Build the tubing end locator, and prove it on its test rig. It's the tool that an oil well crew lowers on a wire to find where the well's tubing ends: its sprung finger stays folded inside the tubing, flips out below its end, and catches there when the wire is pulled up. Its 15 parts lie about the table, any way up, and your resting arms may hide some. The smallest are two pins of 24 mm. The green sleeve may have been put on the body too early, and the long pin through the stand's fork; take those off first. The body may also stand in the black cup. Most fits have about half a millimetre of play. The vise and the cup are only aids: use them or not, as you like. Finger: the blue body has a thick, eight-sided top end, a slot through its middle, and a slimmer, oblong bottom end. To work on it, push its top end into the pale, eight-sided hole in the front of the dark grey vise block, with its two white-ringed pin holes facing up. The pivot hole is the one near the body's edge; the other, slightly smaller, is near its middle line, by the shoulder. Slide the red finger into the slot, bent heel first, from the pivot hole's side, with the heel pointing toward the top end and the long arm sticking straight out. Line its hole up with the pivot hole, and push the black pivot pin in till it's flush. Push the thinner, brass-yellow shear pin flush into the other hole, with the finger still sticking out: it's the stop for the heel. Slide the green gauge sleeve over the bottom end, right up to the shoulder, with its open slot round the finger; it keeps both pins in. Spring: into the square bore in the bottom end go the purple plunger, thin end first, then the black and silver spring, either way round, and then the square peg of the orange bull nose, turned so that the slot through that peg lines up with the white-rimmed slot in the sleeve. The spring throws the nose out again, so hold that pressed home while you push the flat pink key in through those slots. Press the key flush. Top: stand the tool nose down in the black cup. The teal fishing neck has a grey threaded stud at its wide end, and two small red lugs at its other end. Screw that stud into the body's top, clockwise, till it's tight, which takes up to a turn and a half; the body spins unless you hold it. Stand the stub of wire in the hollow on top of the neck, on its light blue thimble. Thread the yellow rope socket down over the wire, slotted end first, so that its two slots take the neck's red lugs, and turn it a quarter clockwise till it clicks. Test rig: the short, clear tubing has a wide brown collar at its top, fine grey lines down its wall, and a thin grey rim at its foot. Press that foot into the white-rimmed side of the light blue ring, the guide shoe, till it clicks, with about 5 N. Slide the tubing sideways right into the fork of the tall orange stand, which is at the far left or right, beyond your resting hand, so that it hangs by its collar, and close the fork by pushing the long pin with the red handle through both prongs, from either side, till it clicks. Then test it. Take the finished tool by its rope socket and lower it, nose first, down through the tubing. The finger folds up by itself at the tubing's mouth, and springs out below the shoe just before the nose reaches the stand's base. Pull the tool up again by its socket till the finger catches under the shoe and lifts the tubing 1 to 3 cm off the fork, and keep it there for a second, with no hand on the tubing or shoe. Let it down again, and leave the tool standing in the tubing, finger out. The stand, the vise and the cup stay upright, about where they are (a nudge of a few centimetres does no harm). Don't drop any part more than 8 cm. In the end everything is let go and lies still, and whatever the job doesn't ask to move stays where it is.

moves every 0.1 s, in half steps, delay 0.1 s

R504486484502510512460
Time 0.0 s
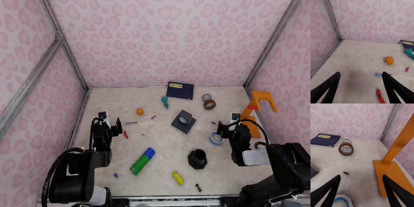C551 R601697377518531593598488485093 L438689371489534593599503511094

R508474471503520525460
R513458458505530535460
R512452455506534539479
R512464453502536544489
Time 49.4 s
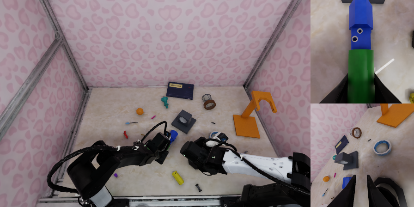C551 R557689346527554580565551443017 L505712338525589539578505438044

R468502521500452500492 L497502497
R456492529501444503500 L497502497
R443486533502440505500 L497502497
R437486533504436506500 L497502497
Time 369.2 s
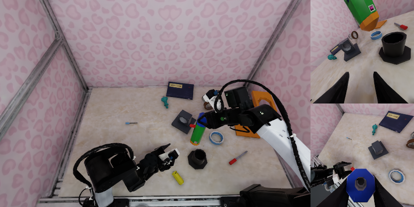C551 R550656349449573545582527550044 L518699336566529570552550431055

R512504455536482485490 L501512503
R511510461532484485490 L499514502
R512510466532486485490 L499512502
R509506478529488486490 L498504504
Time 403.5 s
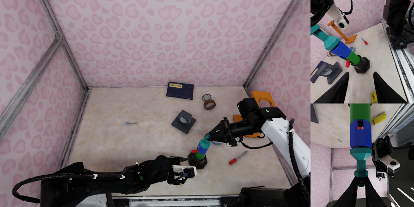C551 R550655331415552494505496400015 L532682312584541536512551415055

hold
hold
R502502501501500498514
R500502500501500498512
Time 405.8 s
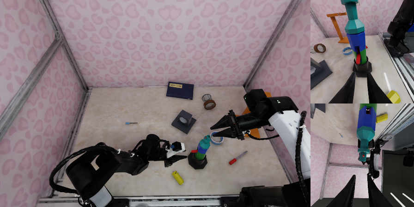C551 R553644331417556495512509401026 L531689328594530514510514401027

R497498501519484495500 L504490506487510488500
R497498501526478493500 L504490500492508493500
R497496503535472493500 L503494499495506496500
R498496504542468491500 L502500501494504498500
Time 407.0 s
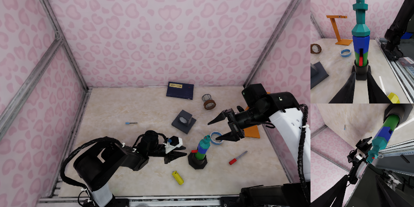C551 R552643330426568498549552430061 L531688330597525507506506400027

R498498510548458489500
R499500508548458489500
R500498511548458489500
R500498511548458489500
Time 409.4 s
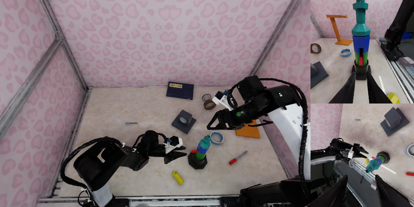C551 R554643332441580508577554534061 L531688330597525507506505400027

R503502503535462488500
R505502504536460486500
R505502504536460486500
R505500504538458485500
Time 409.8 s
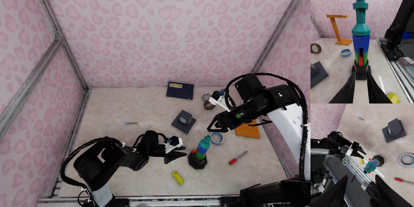C551 R554644332443582510571542556061 L531688330597525507506505400027

R505502504536458485500
R507502505536456485500
R507502505536456485500
R507502503535456484500
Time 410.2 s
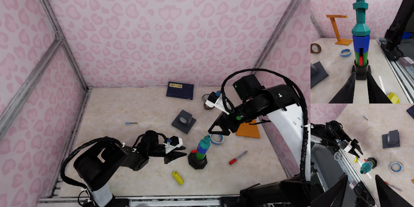C551 R555644333447584513559526577061 L531688330597525507506505400027

R507504503535456484500
R507502503535456484500
R508502501533456483500
R508502501533454483500
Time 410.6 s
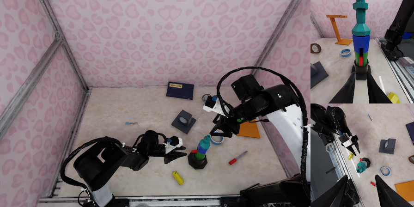C551 R556645333450586514541509591061 L531688330597525507506505400027

R510500502533454483500
R511502500533454483500
R511502500532454480500
R510502497532454480500
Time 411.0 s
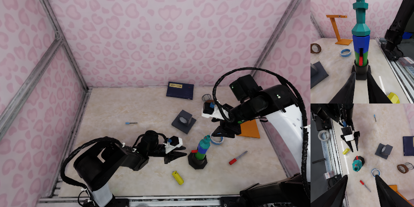C551 R557646333453587515521494598061 L531688330597525507506505400027

R512502496532454480500
R514500497529454482500
R514500497529454482500
R515500495529454482500
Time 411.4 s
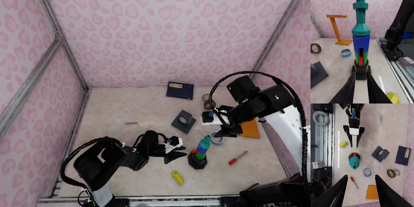C551 R558647334458589516492479597061 L531688330597525507506505400027

R514500493527454481500
R516502492527454481500
R516504492525454480500
R516504492526454478500
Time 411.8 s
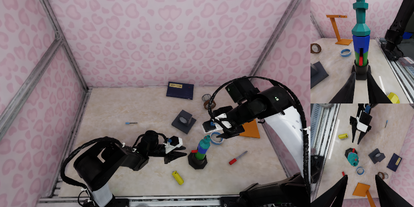C551 R559647334462591518467468589061 L531688330597525507506505400027

R516508492524454477500
R514510493522454477500
R511512494522454477500
R502510496516468483500
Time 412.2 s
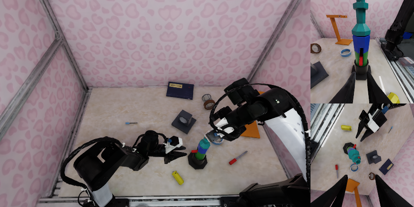C551 R559647334466592519443463574061 L531688330597525507506505400027

R494508498511482489500
R491506501507494494500
R490508503
R488508504
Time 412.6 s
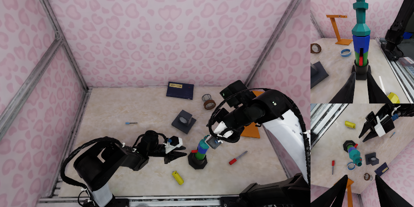C551 R558648333468593519432463564061 L531688330597525507506505400027

R487510506
R491510507500508500500
R496510509498510499500
R499510508498510499500
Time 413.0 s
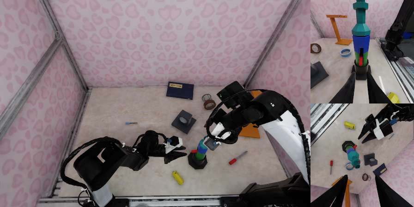C551 R556647332468593520431463562061 L531688330597525507506505400027

R501510507498508499500
R501508507500508500500
R501508507500508500500
R502508505500508500500
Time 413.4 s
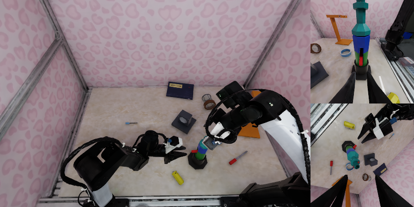C551 R555648333468593520431463563061 L531688330597525507506505400027

R501504503
hold
hold
hold
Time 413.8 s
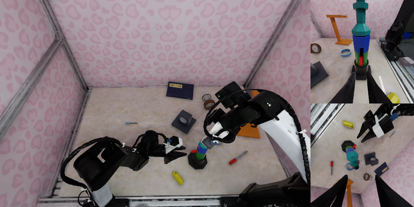C551 R555649334469593521433463565061 L531688330597525507506505400027

hold
hold
hold
hold
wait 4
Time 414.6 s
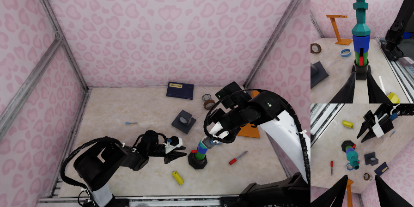C551 R556649333469593521433463565061 L531688330597525507506505400027

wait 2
R499522497491500494500 L519504501500502500500
R498544495483500489500 L537508504499506502500
R498564495476500484500 L545510505
R495574496472500480500 L546510499
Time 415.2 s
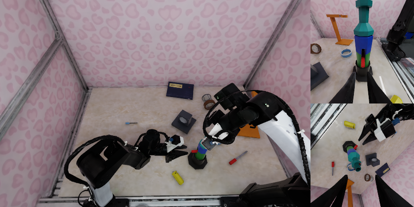C551 R556652333471594518432466565061 L534689332597525507505506400027

R495576496470502477500 L540512492
R498568495472502478500 L535512493
R502552494477502482500 L528508494
R505544493480502485500 L519502497
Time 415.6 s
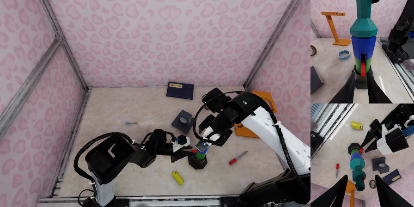C551 R555662332480598506429481568061 L540691332596527505503505400027

R502540494484502487500 L510498497
R503538493484502487500 L505498498
R502536494486502488500 L506498496
R504530495487502490500 L506498496
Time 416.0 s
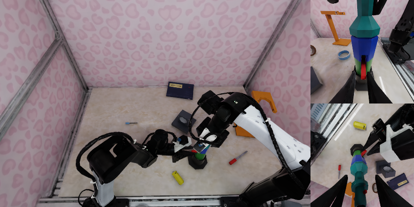C551 R555667332484599500429488569061 L541691332596527505504505400027

R504528495490502492500 L506498496
R503528497490502492500 L504498495
R502530496490502492500 L504496495
R501526498492502493500 L503496499
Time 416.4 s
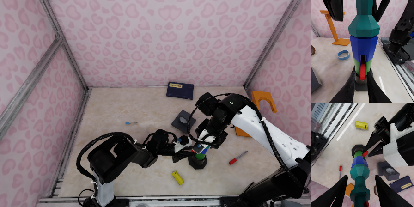C551 R555670331486599498429492570061 L542691332596527505504505400027

R502522496491502494500 L502496501
R503516497493500495500
R503512497493500495500
R503512497493500495500
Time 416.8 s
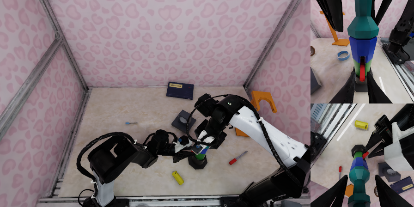C551 R554671331487599498429492570061 L542691332596526505504505400027

R504510495491500494500
R504510495493500495500
R504506495493500495500
R504502495
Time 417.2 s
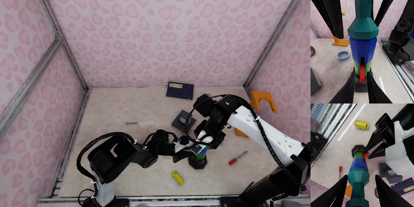C551 R554672331488599496429494570061 L542691332596526505504505400027

R504500495
R503498497
R503496499
hold
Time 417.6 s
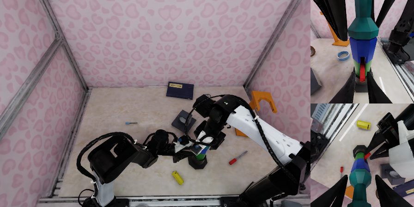C551 R555673331490599494429497570061 L542691332596526505504505400027

R499496502
R498496504
R498496504
R498498504
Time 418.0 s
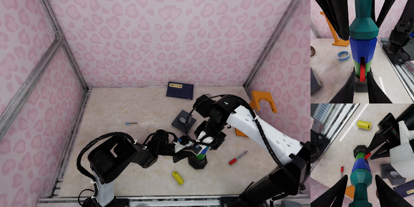C551 R555673330490599494429497570061 L542691332596526505504505400027

hold
R500500500502500501460 L500500500500500500474
R500500500502500501460 L498500499500500500474
R500500500502500501460 L500500500500500500491
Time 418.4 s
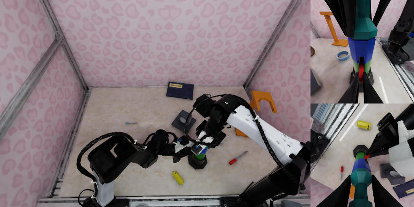C551 R555673330490599494429497570043 L542691331596526504503505400010

R499500502502500501460 L499500502500498500492
R499500502502500501460 L499500502500498500492
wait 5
R500502500499542502490
R499502502499582502490
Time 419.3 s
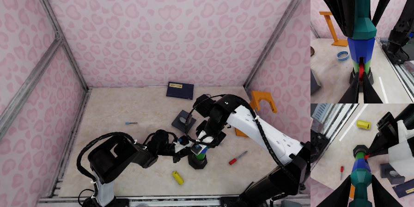C551 R555673331490599495430497571043 L542691331596526504503505400009

R500502500499616502490
R498502499497634501490
R497502501497642501490
R499502502497646501490
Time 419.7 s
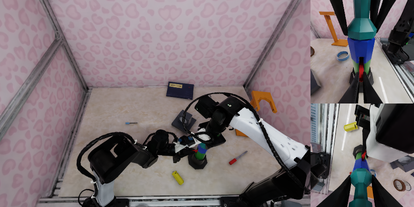C551 R555673330488599501474496596043 L542691331596526504503505400009

R499502502498648499490
R497502501500650500490
R499502502500650500490
R501502498500650500490
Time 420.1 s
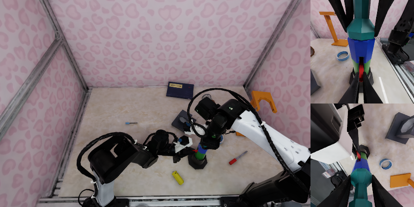C551 R555673329491599508542496591043 L542691331596526504503505400009

R501500498497650501490
R501500498499650502490
R501500498499650502490
R501500498499650502490
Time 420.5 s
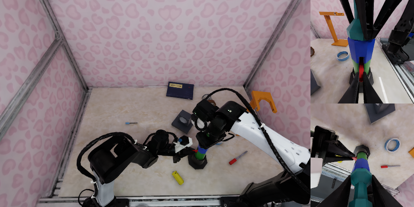C551 R554673329499599512591496541043 L542691331596526504503505400009

R500500500497652501490
R497500501497652501490
R497500501498650499490
R497500501500650500490
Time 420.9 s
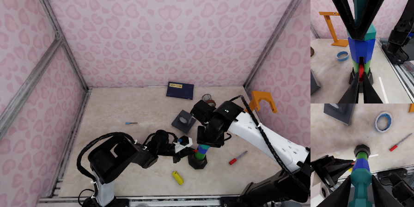C551 R553673329506599509595497470043 L542691331597526504503505400010

R497500501500650500490
R497500501500650500490
R495500502500610500490
R495500502500570500490
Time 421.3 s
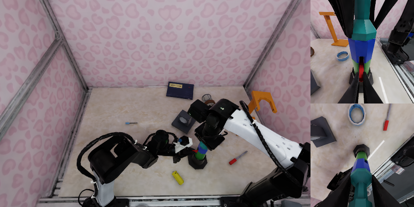C551 R553673330511599503555496417043 L542691331597526504503505400010

R495500502502540501490
R495500502500526500490
R495500502500518500490
R494500504500514500490
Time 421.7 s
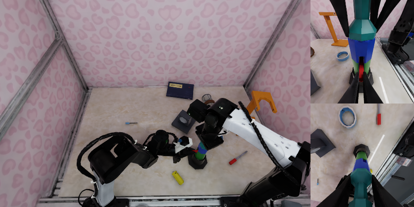C551 R553673330512599501539496408043 L542691331597526504503506400010

R495500502500510500490
R495500502500506500490
R495500502
R497500503
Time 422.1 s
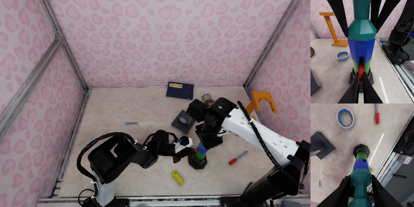C551 R553673330512599500535496406043 L542691331597526504503506400010

R497500503
hold
hold
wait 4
R497500501502500501519
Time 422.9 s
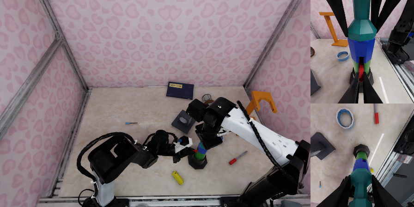C551 R553673330512599500534495406043 L542691331597526504503506400009

R497500501502500501519
R498500499502500501517
R504500495
R507500492497494497500
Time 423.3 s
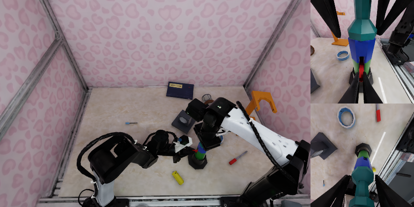C551 R552673331510599501531498405060 L542691331596526505504503400009

R509500493497494497500
R509500493497494497500
R509500493497494497500
R509500493497496497500
R507500494
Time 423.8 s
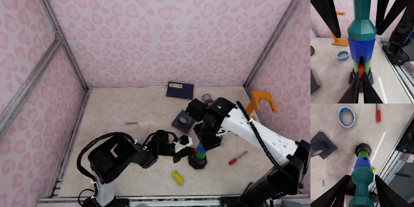C551 R552673331511599501533498406060 L542691331596526505504504400010

R506500496
R505500498
hold
hold
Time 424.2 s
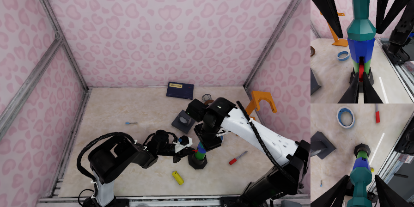C551 R552673331512599500534496406060 L542691331596526505504505400010

R503498499500460500500
R501498498500420500500
R502498501502388501500
R498494504504372502500
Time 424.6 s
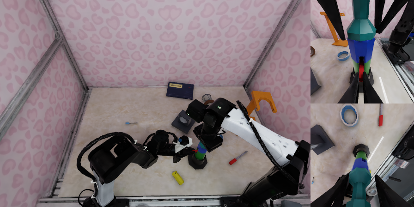C551 R553673330513599501552494415060 L542691331596526505504505400010

R494494509507362505500
R492494510507358505500
R491496511507356505500
R488496513506356507500
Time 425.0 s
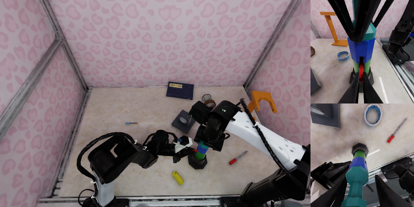C551 R554673328510599507593493464060 L542691331596526505504505400010

R487496512504356506500
R487496512503356508500
R485494511505354509500
R485496509504354510500
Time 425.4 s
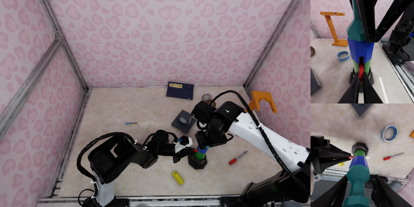C551 R556673328504599509594493532060 L542691331596526505504505400010

R484494508504354510500
R482494508502354512500
R483494506502354512500
R483494506502354512500
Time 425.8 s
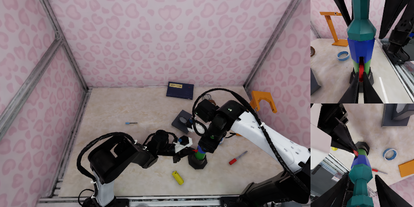C551 R557673328497600507552495585060 L542691331596526505504505400010

R480494507502354512500
R480494507501354509500
R480496507499394508500
R483498504499434508500
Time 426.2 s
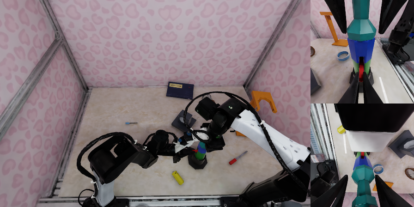C551 R557673329492600503486496599060 L542691331596526505504505400010

R486496503499468508500
R488496502499484508500
R488496504497492507500
R488496504497496507500
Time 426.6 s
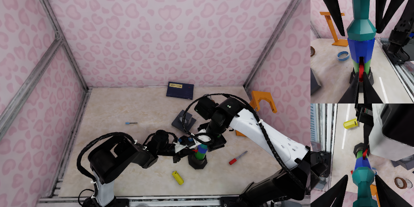C551 R557673330491600501466496594060 L542691331596526505504505400010

R490496503
R493500501
R496500500
hold
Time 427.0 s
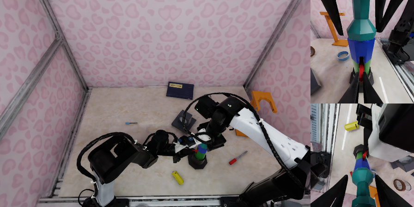C551 R555673330488599499465496594060 L542691331596526505504505400010

hold
hold
R499500502501502498460
R499500502501502498460
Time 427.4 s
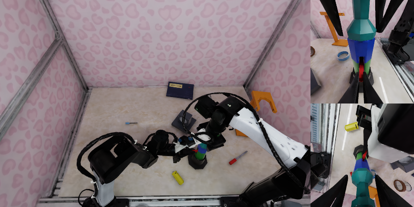C551 R555673330488599499465496594052 L542691331596526505503505400010

R500500500501502498460
R502500501501502498460
R502500501501502498460
hold
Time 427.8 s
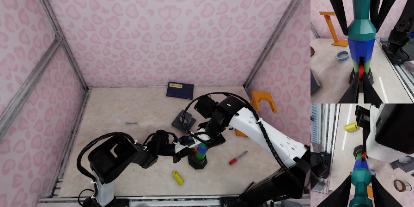C551 R555673330488599499465497594043 L542691331596526504503505400010

hold
hold
hold
hold
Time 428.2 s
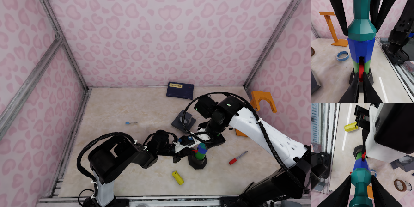C551 R555673330488599499466497594043 L542691331596526504503505400010

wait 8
R502502501502536501490
R500504500500574500490
R500504500500606500490
R502504501501630503490
R503504503501612503490
